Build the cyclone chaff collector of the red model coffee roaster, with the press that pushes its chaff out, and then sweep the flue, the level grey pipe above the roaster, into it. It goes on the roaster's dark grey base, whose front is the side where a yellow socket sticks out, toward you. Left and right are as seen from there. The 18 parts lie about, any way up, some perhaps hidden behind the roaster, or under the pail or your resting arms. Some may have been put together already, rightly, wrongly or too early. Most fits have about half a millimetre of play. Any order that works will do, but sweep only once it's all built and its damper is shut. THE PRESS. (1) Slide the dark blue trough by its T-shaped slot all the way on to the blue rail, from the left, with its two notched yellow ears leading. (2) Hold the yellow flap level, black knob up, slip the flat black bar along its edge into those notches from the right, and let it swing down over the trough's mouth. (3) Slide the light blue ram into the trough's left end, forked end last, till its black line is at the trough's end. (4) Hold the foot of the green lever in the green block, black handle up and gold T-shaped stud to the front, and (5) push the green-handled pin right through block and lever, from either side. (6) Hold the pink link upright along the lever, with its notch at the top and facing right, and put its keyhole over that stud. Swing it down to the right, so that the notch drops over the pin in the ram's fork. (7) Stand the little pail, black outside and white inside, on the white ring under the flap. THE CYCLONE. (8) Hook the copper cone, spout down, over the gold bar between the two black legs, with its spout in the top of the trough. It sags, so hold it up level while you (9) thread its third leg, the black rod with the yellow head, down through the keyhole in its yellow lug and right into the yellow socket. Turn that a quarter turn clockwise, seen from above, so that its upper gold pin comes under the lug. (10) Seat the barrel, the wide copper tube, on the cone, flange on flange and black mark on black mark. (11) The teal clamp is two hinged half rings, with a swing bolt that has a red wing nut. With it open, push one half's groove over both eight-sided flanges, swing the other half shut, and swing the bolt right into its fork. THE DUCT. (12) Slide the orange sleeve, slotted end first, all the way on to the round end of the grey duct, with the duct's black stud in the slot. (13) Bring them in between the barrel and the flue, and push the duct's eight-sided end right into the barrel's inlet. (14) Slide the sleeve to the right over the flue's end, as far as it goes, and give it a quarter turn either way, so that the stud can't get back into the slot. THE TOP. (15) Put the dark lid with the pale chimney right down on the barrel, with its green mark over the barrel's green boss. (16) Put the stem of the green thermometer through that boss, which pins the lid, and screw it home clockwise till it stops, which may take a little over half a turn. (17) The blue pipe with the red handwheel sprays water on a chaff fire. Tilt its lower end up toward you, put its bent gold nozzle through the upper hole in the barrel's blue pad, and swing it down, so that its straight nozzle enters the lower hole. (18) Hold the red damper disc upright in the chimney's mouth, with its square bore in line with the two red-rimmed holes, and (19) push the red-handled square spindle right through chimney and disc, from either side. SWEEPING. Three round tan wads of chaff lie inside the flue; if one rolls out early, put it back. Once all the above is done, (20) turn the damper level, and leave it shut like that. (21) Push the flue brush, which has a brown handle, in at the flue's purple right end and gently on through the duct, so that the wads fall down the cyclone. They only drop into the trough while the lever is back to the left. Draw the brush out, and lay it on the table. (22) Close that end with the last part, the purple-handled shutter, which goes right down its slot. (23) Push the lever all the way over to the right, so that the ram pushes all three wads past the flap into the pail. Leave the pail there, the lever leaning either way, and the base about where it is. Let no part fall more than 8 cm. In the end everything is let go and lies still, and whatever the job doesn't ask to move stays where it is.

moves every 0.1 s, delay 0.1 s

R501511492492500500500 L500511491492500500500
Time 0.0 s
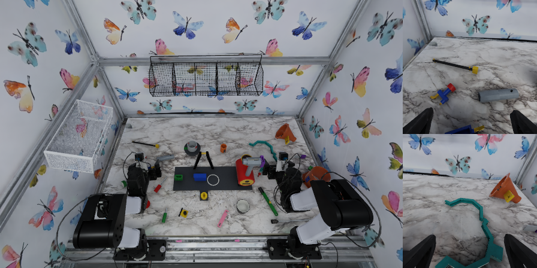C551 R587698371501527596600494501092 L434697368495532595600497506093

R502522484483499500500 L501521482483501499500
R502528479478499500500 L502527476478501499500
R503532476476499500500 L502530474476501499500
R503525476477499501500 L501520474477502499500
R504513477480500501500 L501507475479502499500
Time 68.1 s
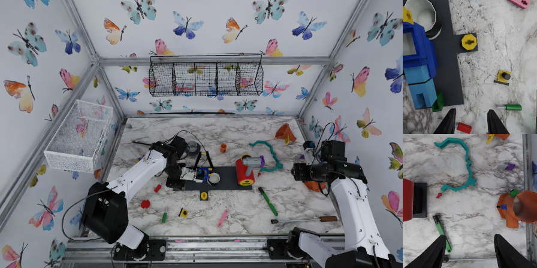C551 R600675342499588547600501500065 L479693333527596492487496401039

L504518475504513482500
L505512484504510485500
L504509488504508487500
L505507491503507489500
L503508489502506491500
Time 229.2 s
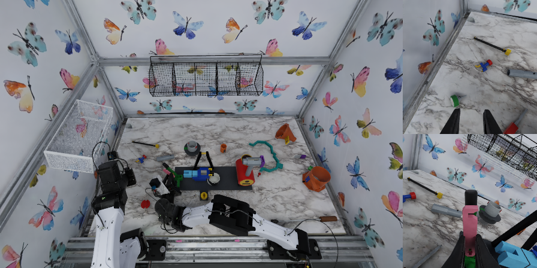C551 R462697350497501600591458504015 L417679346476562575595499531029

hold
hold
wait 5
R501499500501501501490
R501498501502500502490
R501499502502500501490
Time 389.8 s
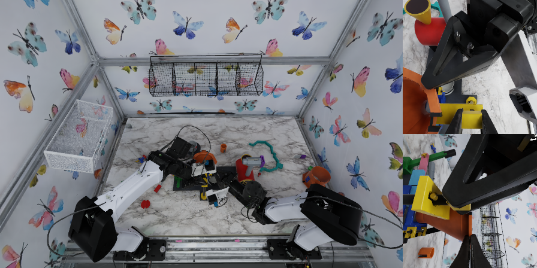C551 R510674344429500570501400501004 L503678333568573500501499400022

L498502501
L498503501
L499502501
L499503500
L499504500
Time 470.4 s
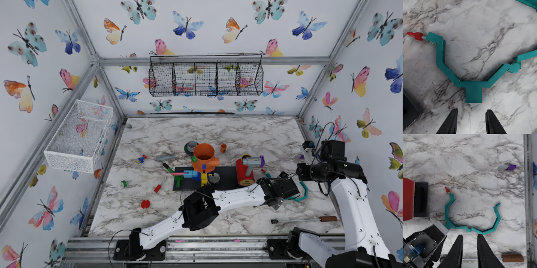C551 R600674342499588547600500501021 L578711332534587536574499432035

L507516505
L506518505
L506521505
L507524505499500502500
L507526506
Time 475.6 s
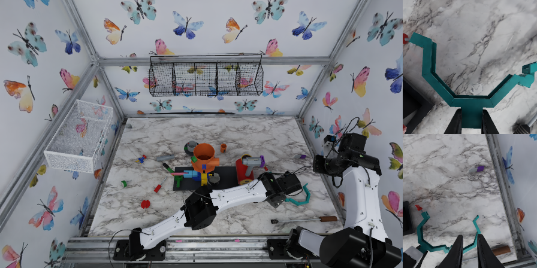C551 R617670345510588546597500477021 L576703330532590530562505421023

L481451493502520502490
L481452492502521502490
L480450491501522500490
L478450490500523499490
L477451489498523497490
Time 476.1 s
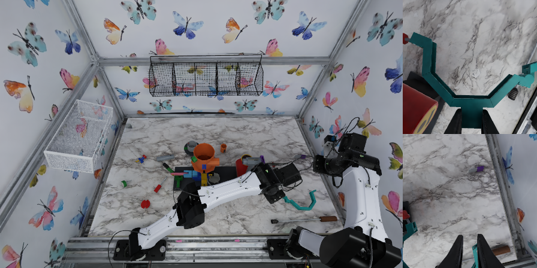C551 R617670345510588546597500477021 L571687328536590524540508409023

L474454489496523497490
L473457487495522496490
L472460486494522496490
L471461484492520495490
L471460483491519493490
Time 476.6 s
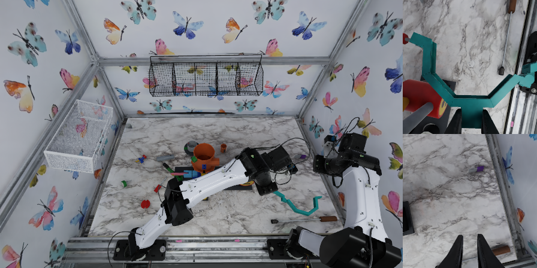C551 R617670345510588546597500477021 L562671326544589510517502402023

L471460483490516492490
L471460482489515492490
L470461483489511492490
L470462484489508492490
L468458489489503491490
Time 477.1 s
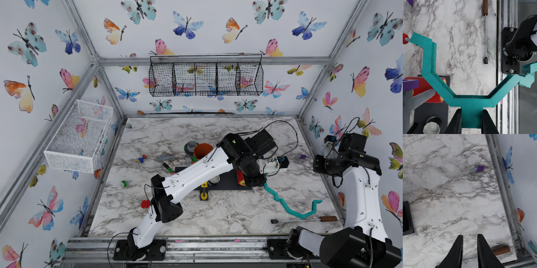C551 R617670345510588546597500477021 L552658323551586494503491400023

L467456491489500491490
L464460497492497491490
L462464502494495492490
L461467505496493493490
L472476502497495494490
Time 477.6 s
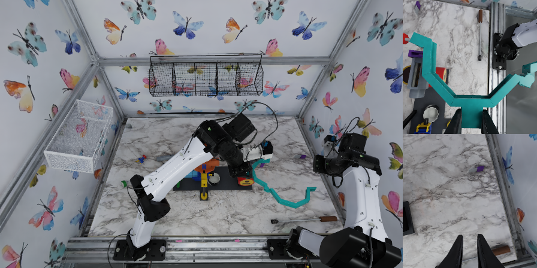C551 R617670345510588546597500477021 L537643326559580492509483402023

L472483501497496495490
L469487500497496496490
L462485505498495496490
L472485503500497495490
L470486499501498495490
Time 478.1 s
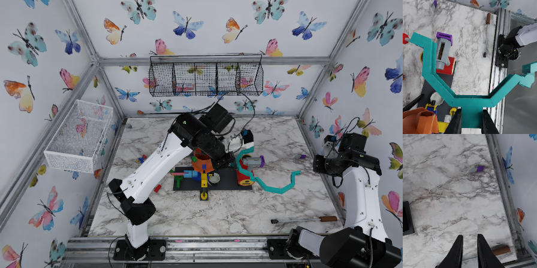C551 R617670345510588546597500477021 L526639330561579497517483403023

L467490496501498496490
L461490497501497496490
L470489499502497496490
L470490494502498496490
L468495491501498496490
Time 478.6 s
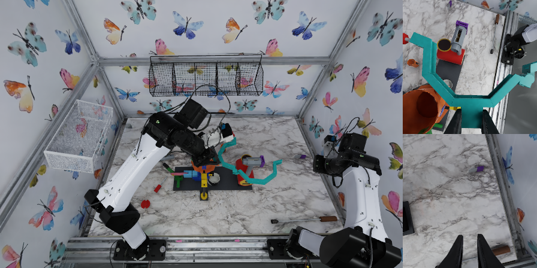C551 R617670345510588546597500477021 L512635332563578504525485404024

L460498491501496497490
L469496493501497497490
L471497489502498496490
L470502487501498497490
L462506486501496497490
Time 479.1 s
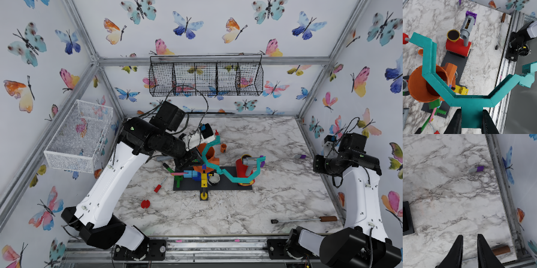C551 R617670345510588546597500477021 L498634331563577511532488406024

L473501489502498496490
L474503485502499496490
L473507484501499497490
L468512484500497497490
L475508485501499497490
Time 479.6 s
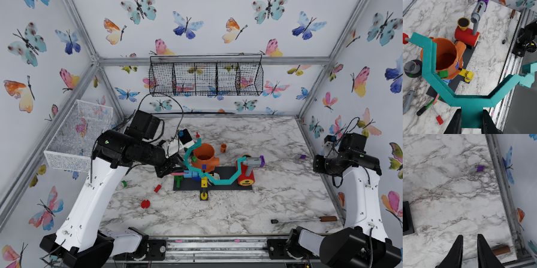C551 R617670345510588546597500477021 L483636328562576520541491409024

L481509486501500497490
L486510489501501497490
L487512491500501498490
L490510492501502498490
L493508492501502497490
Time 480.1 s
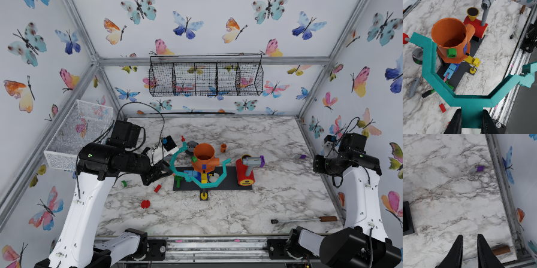C551 R617670345510588546597500477021 L472640325559576526547494412024

L495507492500502497490
L497506493500502497490
L498506493500502497490
L497507493499502496490
L497506493499502496490
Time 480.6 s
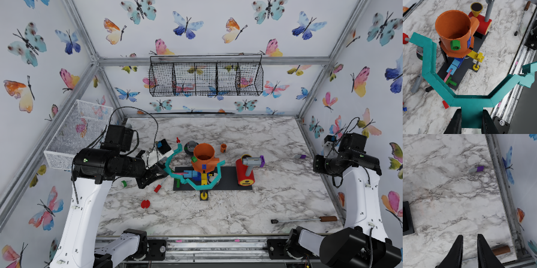C551 R617670345510588546597500477021 L469641324558576528548496412024

L500504494499502496490
L504503494499503496490
L505502494499503496490
L505502494499503496490
L505502494499502496490
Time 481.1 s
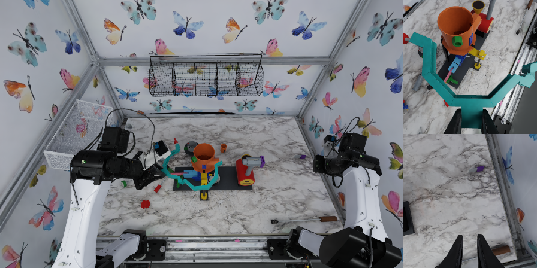C551 R617670345510588546597500477021 L467642324558576529548497412024

L505502494498502496490
L504501496499502496490
L503500498499501497490
L502501499
hold
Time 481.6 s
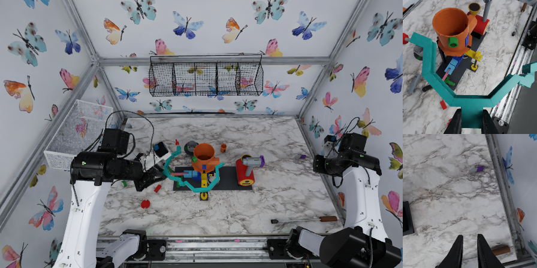C551 R617670345510588546597500477021 L468643323561574527546494412024

hold
hold
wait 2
L489510505503498504490
L479519510506497507490
L480517510506497506490
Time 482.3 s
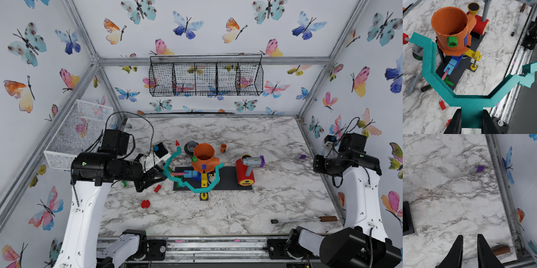C551 R617670345510588546597500477021 L467644323561574527547494412024

L483512511507499507490
L486507512508500507490
L484519514506500511490
L482531515505500514490
L490540510500503515490
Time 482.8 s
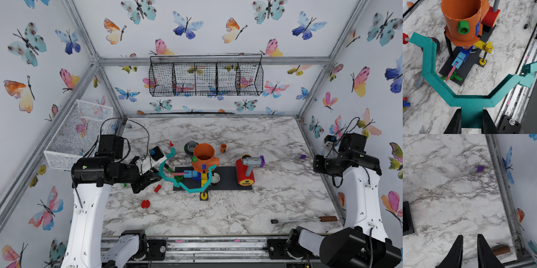C551 R617670345510588546597500477021 L461652325555577532549501413024

L497543506496506514490
L503536501495508511490
L504532499495508509490
L500520506497504506490
L497511514499502504490
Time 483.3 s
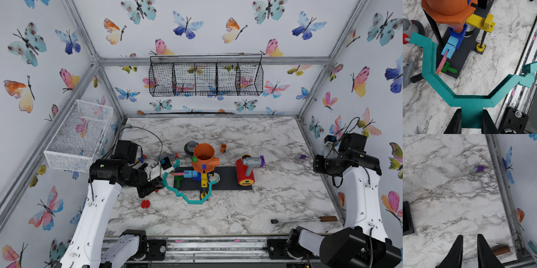C551 R617670345510588546597500477021 L463666324550585520540498408024

L493505521500500503490
L493503523501501503490
L492500524502500503490
L493496524504501503490
L493495523504500503490
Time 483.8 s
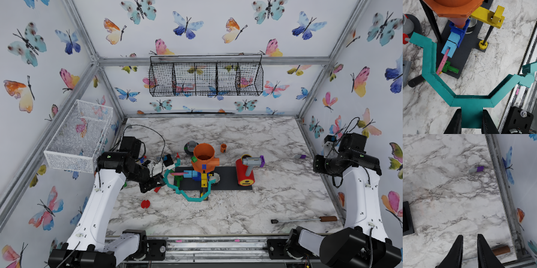C551 R617670345510588546597500477021 L462669329549586517540496408024

L492496522504500503490
L499497519504500503490
L506498516504500503490
L510497512503500502490
L510498511502499502490
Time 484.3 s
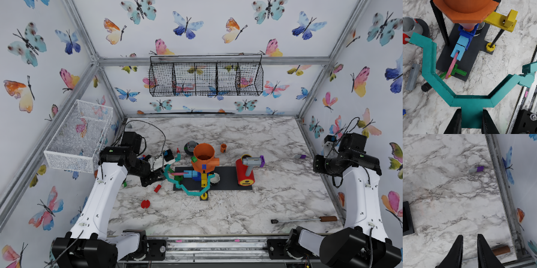C551 R617670345510588546597500477021 L462669335549585519538499408024

L509499513501498502490
L510500515501497502490
L509500515501497502490
L508498515502497502490
L507498518502497503490
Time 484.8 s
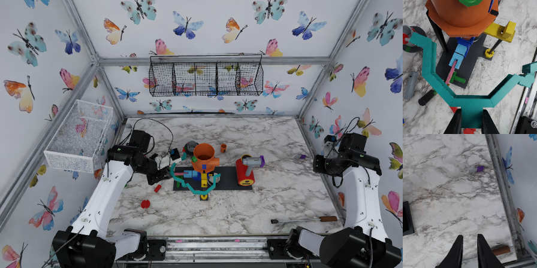C551 R617670345510588546597500477021 L468670337549585518537498407024

L507497520502497503490
L507497523502497502490
L507497524502497502490
L508497523503498502490
L510497523503498502490
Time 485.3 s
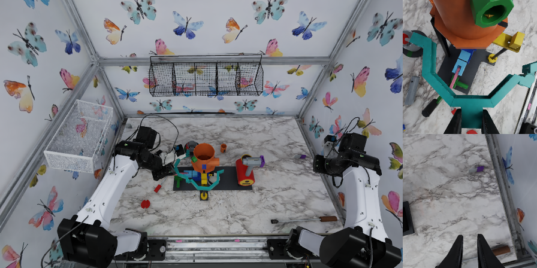C551 R617670345510588546597500477021 L471671341549585518538497408024

L507496518503498502490
L506496517502498502490
L506497516502498503490
L508498514502498503490
L508500511502498502490
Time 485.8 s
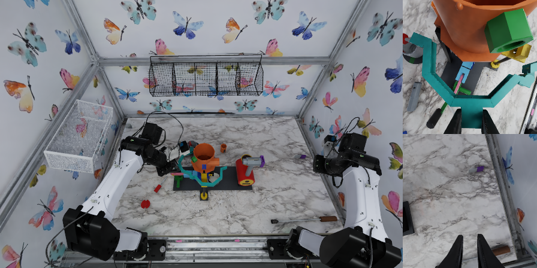C551 R617670345510588546597500477021 L475671345549586517537497407024

L507500510502497502490
L506500510502497502490
L506502508502498502490
L505503507501498503490
L503503507501498503490
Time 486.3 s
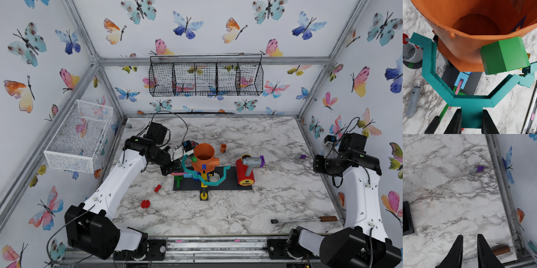C551 R617670345510588546597500477021 L478671346549585518538497407024

L501503507500497503490
L499503507500497503490
L498503507501498503490
L499502507501498503490
L499502507501498503490
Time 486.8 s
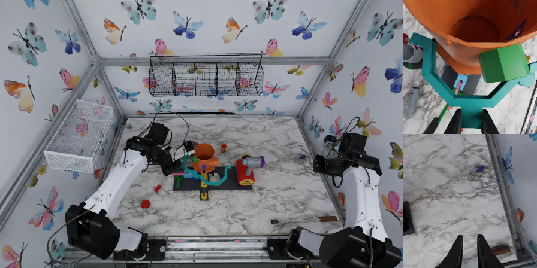C551 R617670345510588546597500477021 L479671346549585518538497408024

L499502506
L499499505
L500497504
L500497503
L501497502
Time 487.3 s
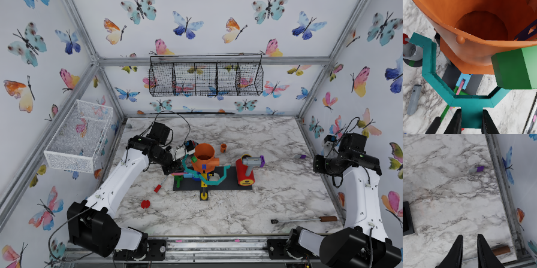C551 R617670345510588546597500477021 L478672347546587519540498408024

hold
hold
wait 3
L503501500501500499490
L505502502
L507504501
